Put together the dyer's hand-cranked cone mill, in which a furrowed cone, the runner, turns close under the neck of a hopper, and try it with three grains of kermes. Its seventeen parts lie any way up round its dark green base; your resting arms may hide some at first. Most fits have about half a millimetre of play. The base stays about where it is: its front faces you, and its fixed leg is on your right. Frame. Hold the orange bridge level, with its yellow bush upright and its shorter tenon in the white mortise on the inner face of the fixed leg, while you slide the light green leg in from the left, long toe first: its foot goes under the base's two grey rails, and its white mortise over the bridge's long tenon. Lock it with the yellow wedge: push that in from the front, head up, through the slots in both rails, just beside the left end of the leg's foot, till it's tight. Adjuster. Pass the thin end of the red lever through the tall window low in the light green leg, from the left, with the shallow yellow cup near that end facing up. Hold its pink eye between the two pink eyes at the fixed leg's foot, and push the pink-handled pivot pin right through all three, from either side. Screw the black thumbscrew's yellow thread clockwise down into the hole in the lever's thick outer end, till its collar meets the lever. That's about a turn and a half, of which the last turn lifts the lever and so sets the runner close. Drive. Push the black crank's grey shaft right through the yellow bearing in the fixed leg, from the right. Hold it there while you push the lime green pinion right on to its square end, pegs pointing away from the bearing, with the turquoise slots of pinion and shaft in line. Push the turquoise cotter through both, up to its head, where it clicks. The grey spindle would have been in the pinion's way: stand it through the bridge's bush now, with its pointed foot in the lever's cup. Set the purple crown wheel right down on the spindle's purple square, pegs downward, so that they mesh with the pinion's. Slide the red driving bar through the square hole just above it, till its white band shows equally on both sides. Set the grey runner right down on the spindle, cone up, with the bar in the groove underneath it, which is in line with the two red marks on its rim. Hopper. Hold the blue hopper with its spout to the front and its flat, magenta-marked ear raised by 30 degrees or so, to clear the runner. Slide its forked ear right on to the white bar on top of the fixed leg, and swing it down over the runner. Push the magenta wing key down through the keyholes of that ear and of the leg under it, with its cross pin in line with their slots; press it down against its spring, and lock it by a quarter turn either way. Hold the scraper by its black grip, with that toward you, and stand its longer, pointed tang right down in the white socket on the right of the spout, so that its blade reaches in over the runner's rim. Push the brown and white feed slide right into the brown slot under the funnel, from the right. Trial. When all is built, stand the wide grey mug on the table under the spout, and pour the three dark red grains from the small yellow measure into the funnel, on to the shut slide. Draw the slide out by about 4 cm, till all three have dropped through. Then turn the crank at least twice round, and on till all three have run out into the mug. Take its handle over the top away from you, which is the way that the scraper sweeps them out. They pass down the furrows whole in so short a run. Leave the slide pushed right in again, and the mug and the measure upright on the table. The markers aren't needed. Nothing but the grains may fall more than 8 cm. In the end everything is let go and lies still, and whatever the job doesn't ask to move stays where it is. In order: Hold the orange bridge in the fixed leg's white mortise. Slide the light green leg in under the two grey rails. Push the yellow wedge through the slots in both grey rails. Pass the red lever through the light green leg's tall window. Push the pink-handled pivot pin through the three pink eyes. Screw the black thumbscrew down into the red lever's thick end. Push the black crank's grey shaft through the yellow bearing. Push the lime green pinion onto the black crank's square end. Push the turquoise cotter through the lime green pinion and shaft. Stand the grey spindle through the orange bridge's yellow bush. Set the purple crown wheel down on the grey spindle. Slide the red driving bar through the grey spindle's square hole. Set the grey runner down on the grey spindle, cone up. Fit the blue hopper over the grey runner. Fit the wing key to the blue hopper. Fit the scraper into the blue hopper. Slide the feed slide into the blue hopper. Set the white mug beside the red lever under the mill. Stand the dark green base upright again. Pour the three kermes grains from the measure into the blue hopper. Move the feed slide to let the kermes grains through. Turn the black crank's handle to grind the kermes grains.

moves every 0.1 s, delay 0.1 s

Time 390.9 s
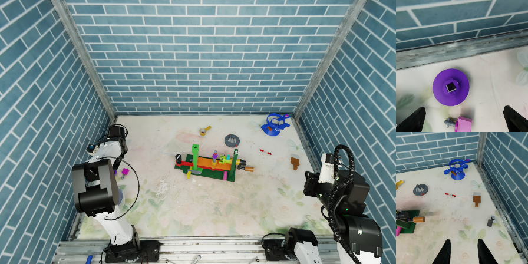C550 R600654332518552584598498481031 L397705372448584518519491598094

L503525483491499495500
L506525485491500495500
L508525485490501495500
L507525485490501495500
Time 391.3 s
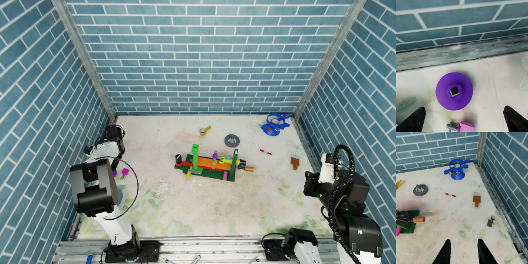C550 R600654332518552584598498481031 L394705370448584516516491598094

L507525485490501495500
L507522485491501496500
L505514488493501497500
L503506494497500499500
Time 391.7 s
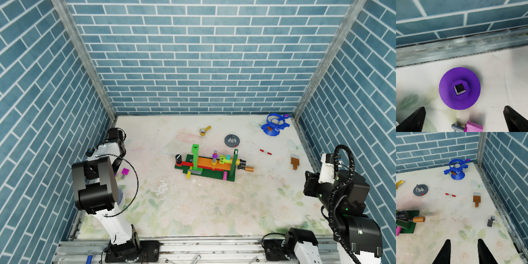C550 R600654332518552584598498481032 L395710368451587511516496599094

L501501498
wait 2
L498503500500499500500
L497505501500497500500
L494511501500494501500
L490516502500491501500
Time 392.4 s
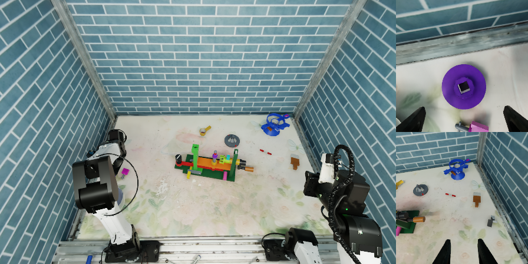C550 R600654332518552584598498481032 L396712367452587508515499599094

L486517504501490502500
L482516506502490503500
L482509509505493504500
L483503511506495504500
